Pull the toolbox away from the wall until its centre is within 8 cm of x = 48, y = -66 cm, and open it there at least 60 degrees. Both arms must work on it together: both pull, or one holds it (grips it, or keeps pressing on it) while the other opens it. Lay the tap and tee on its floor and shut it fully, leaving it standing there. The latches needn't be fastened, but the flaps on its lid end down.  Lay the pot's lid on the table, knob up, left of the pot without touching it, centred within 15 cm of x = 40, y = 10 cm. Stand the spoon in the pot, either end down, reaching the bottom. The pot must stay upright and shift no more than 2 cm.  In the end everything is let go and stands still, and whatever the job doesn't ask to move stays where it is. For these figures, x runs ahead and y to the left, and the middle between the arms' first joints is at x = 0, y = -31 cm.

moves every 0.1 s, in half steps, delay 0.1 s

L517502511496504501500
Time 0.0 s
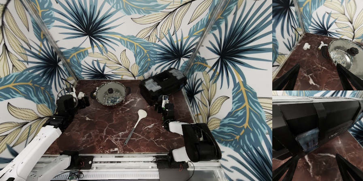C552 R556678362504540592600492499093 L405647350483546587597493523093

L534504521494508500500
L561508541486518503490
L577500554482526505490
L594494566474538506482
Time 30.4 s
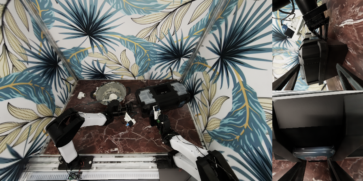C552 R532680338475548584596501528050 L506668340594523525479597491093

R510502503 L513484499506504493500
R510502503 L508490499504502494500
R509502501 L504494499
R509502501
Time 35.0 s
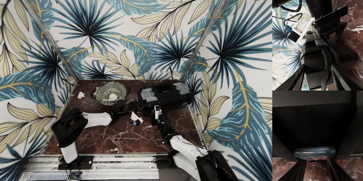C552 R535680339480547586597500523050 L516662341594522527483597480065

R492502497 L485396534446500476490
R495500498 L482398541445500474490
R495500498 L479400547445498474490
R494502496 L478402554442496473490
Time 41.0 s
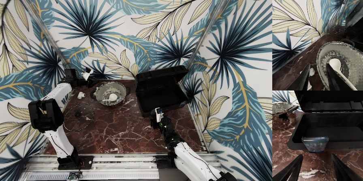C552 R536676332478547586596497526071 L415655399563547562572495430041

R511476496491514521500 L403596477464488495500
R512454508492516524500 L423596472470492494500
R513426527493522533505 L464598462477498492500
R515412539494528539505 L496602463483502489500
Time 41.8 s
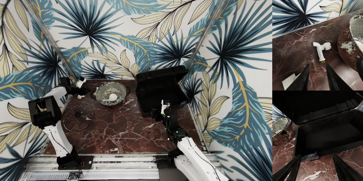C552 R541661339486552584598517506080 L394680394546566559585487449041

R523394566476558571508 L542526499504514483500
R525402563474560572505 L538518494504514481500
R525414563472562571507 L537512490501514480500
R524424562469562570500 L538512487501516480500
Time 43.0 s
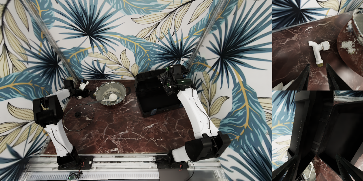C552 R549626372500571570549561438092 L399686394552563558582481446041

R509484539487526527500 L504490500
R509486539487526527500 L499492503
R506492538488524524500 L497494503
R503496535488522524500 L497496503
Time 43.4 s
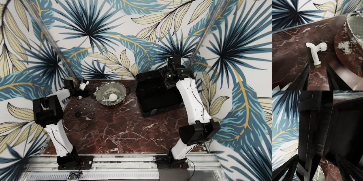C552 R550623379501574567539562431092 L400685394555561557581480444041

R503502531489520521500 L497496503
R504504526490518519500 L497496503
R504508520491516516500 L497496503
R504508516492514514500 L497496503
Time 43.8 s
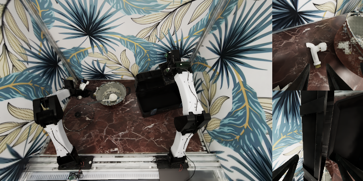C552 R550622386500577564530561426092 L400685394555561557581481444041

R503506507496512512500 L497496503
R503504503497510510500
R504502500497510510500
R505502502499508509500
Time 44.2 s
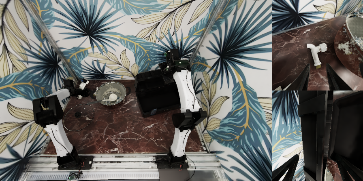C552 R549623387500579562528559425092 L400684395554561558581481444041

R504500505501508508500
R504502505501508508500
R504502505501506508500
R501502504500504506500
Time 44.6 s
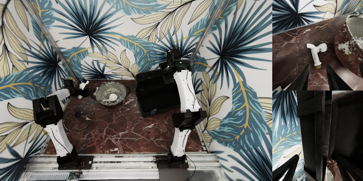C552 R550623387500579562525560424092 L400684395554561558581481444041

R501502504
R499500503
R497500503
hold
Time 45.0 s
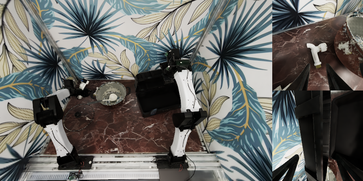C552 R550623387499579562522560424092 L400685394554561558581481444041

hold
hold
hold
hold
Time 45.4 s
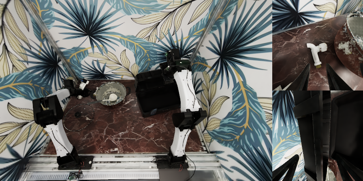C552 R550623387499579562522560423092 L400685394554561558581481444041

hold
R500496500
R503496501 L506520504500496500500
R500496500 L513540510500492500500
L516560513500492500500
L521578511497492499500
L516572509497494497500
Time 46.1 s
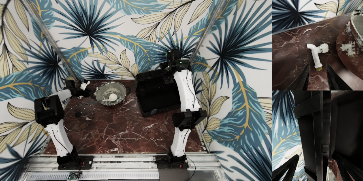C552 R550623387499579562522560423092 L402690396552562559582482445041

L509556507499494498500
L502530506
L501516504
L500512500
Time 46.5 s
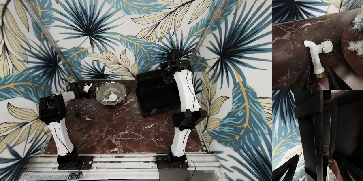C552 R550623387499579562522560423092 L403695397552562560583482447041

L501514497
L502516495
L502514495
L503510497497498499460
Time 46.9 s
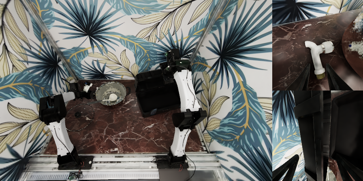C552 R550623387499579562523560423092 L403696397551561560583482447041

L502506499497500499460
L502504499500500500475
L502502499500500500475
L501504497500500500475
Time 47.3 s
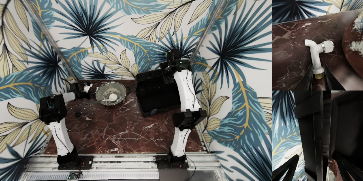C552 R550623387499579562523560424092 L403696397551561560583482448026

L499494496
L496486495
L490468491
L484448487
L481430484
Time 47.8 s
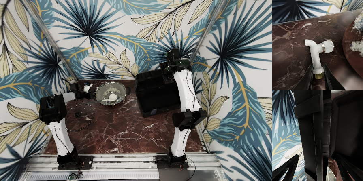C552 R550623387499579562523560424092 L403696397551561560583482448026

L476412482
L479414491
L485418499509502501490
L492424507511504502490
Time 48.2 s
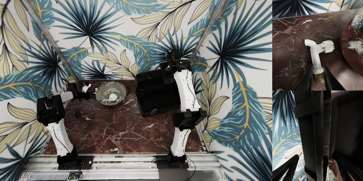C552 R550623387499579562523560424092 L401695394551565557584478450026

L495430508513504501490
L494430511516504502490
L494430513516504502490
L494434513516504502490
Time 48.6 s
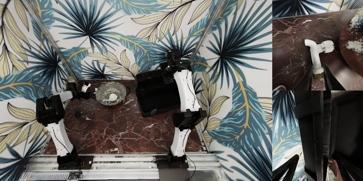C552 R550623387499579562523560424092 L401693393551565556584477450026

L496450512513504501490
L500478504506502500490
L503504497
L503514497
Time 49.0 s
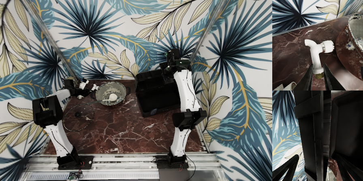C552 R550623387499579562523560424092 L400684395551561561583483447026

L503514497
L502514495
L503514497
L503514497
L503514497
L503512497
L501512497
L501510497
L501510497
L501510497
L500508500
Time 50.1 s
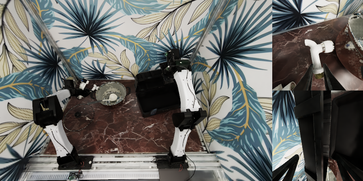C552 R550623387499579562523560424092 L400685395551561560583482447026

L501504502
L499504503
L499504503
hold
hold
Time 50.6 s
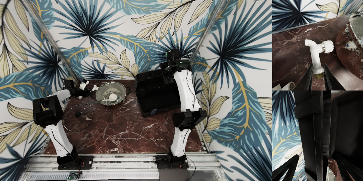C552 R550623387499579562523560424092 L400686395551562559583481448026

L499496503
L499496503
L499496503
L499496503
L499496503
L493486505
L487478505500502500490
L480458510500506500490
L473444508500508500490
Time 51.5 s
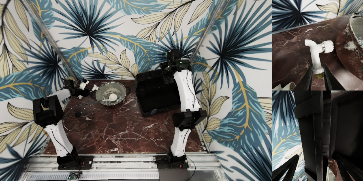C552 R550623387499579562523560424092 L399683396551562559583482447026

L476432499498510501490
L485426489496512500490
L507422474493516498490
L522422463492518497490
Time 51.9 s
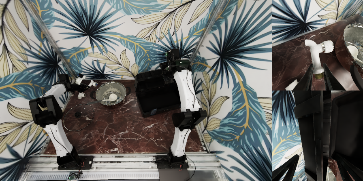C552 R550623387499579562523560424092 L395670399552561560582485444026

L552422439490522495490
L577412421490526497490
L606406403495528498490
L632392393504532499490
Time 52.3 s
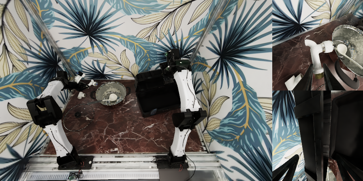C552 R550623387499579562523560424092 L402663392557565550576480438026

L646406385506532500490
L646432385504532499490
L644464395502528499490
L640482403502524499490
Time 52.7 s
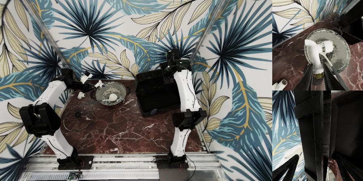C552 R550623387499579562523560424092 L426651375566563541564482425026

L640490413504520500490
L638488429509514501490
L637488445513510501490
L637492455515506501490
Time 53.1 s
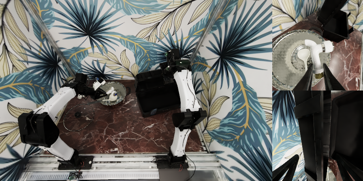C552 R550623387499579562523560424092 L452653360571564529552480417026

L638498468515502501490
L640502480517498500490
L640502495519492499490
L641506505520490496490
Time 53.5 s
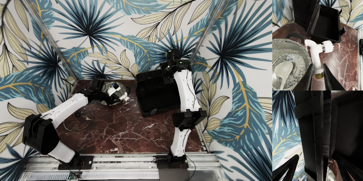C552 R550623387499579562523560424092 L477656352573564526545484412026

L644520522518486497490
L643530532516484498490
L647524548520480496490
L650504560525480492490
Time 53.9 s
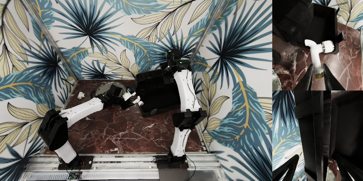C552 R550623387499579562523560424092 L502666350571565527545487412026

L650494573528478489490
L646496578527478487490
L638502584524476489490
L629510583522476491490
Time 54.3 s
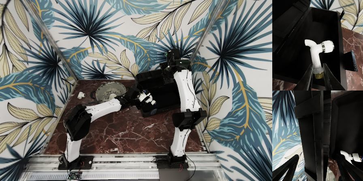C552 R550623387499579562523560424092 L528671357571561535549493413026

L610510580519478493490
L594512575517480493490
L570516563512482498490
L554522556508484499490
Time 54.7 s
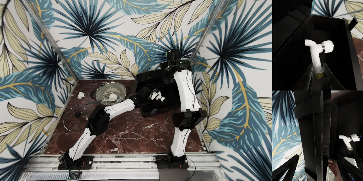C552 R550623387499579562523560424092 L545675367572555543553497415026

L536530544507486502490
L526534535505488502490
L511552522502490506490
L503560514500492506490
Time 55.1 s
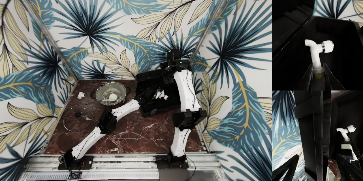C552 R550623387499579562523560424092 L553682374571553547556499417026

L496564506499492509490
L498556507498492507490
L498544507500494506490
L500536506501494504490
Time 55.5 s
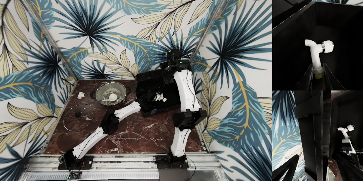C552 R550623387499579562523560424092 L553693373568558546557499418026

L498516507503494503490
L499502509504494500490
L499502509504494500490
L498502507504494500490
L499502509504496500490
L498502507504496500490
L498502507504496500522
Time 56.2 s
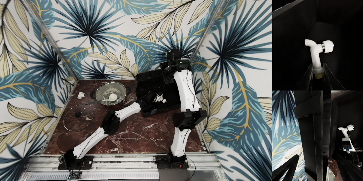C552 R550623387500579562523560424092 L553694373567558546558499418026

L500502506504496500522
L500502504503498501520
L500508500
L499508498
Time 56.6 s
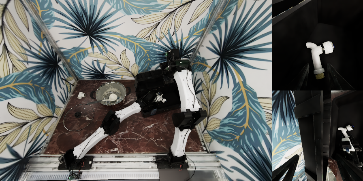C552 R550623387499579562523560424092 L553694374566557549559500420047

hold
L499496498
L499494498
L499496498
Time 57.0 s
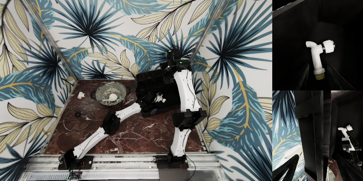C552 R550623387500579562523560424092 L553695374566557549559500420047

hold
hold
hold
hold
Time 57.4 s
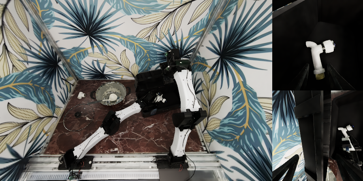C552 R550623387500579562523560424092 L552695374566558549559500420047

L500496500
L501494502
L501494502
hold
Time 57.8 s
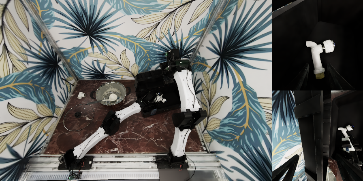C552 R550623387500579562523560424092 L553694374566557549559500420047

L499508498
L499508498
L499508498
L500486500502500499500
L500464500503500497500
L500438500504500494500
L501414502507500491500
L500388500509498490500
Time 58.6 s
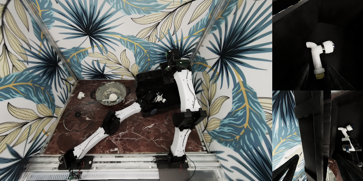C552 R550623387500579562523560424092 L552694374566558549559501419047

L500364500510496487500
L486350491509494490500
L471352481508492493500
L445358468507490495500
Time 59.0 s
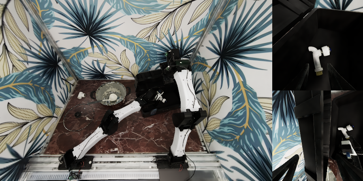C552 R550623387500579562523560424092 L551683372565557550560502420047

L431356465508488493500
L406354463509484490505
L393348467511480489505
L373354472511476489508
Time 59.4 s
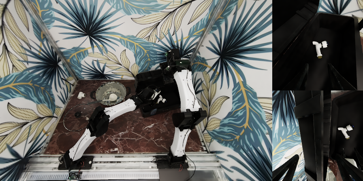C552 R550623387500579562523560424092 L537669364560560552563504423051

L359360480511472489506
L344378490509470490508
L332396503508468493505
L325416512507466495508
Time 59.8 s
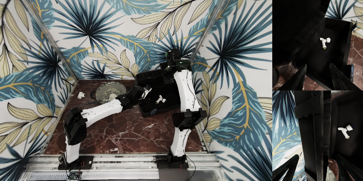C552 R550623387500579562523560424092 L518655359555559559570506429060

L323430513503466497506
L323450515499468498508
L322462516498468501505
L319476521496468501508
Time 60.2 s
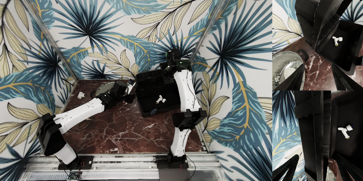C552 R550623387500579562523560424092 L487645363543557570582507444071

L324486521494470502506
L326496522494472500508
L331504523494474500505
L337512522491476499506
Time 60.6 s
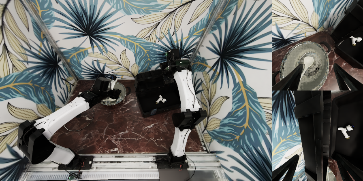C552 R550623387500579562523560424092 L457645369528560575592507461081

L342514525493476498500
L347520525492478497500
L349526524492480497500
L352532527492480497500
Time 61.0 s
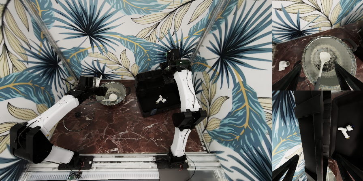C552 R550623387500579562523560424092 L430648376515563576597505477084

L355546530492482497500
L360562533490482495500
L362562536492482497500
L364558538496484495500
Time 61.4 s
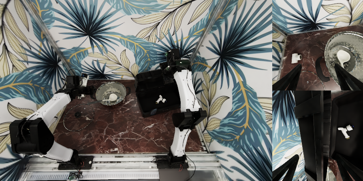C552 R550623387500579562523560424092 L404659380504570571600503491084

L364552542500486496500
L371550544505488496500
L377552543507488497500
L406556539508492499500
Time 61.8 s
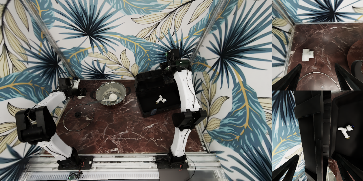C552 R550623387500579562523560424092 L384672384499574567600501501084

L426556537508494499500
L460542535511498500500
L479528534513500501500
L492502529513502501500
